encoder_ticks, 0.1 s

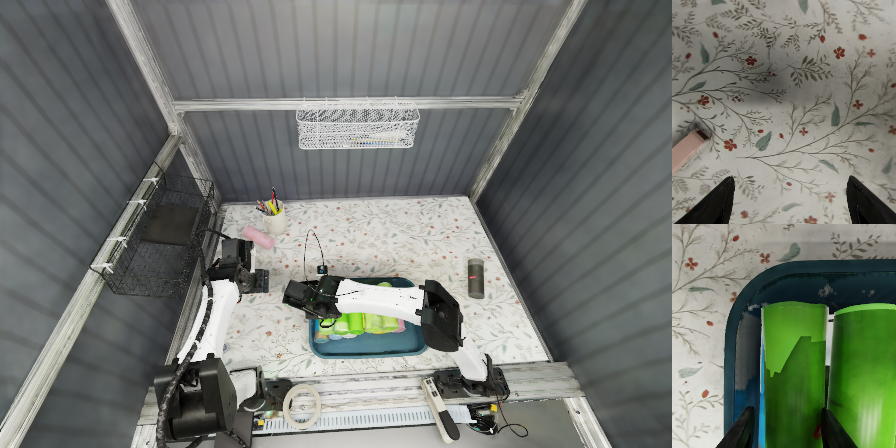R joints 69 126 107 -62 21 67, 218 108 90, 37 2 -93, 0 -100 -2, 46. L joints 4 71 52 -47 2 5, 288 321 136, 42 -1 -91, -1 -100 0, 70. Camera -124 90 908, 63 -4 -77, -6 -100 0
2839,3480,3267,1344,2285,2814,46,2091,2851,2645,1515,2068,2101,70

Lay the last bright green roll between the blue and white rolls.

2824,3422,3305,1249,2285,2798,70,2091,2851,2645,1515,2068,2101,70
